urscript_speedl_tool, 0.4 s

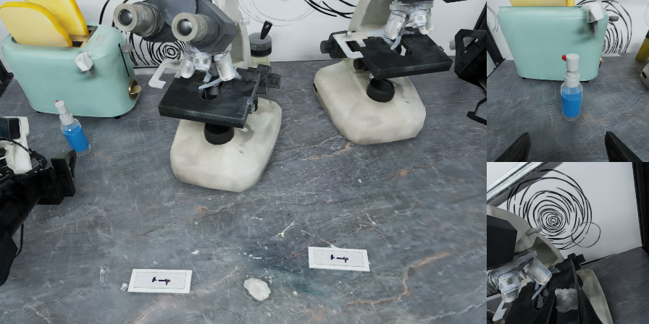R 350 327 544, -10 4 99, 90 43 7, 23. L -341 477 440, 4 23 97, 100 -1 -3, 72. Camera 553, -1 75 66, 100 2 0

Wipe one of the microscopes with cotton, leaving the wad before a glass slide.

speedl(in_tool([-0.045, 0.000, -0.090, 0.28, -0.11, -0.17]), a=5) # right
rq_move(214) # right
speedl(in_tool([0.000, 0.000, 0.000, 0.00, 0.00, 0.00]), a=5) # left
rq_move(61) # left
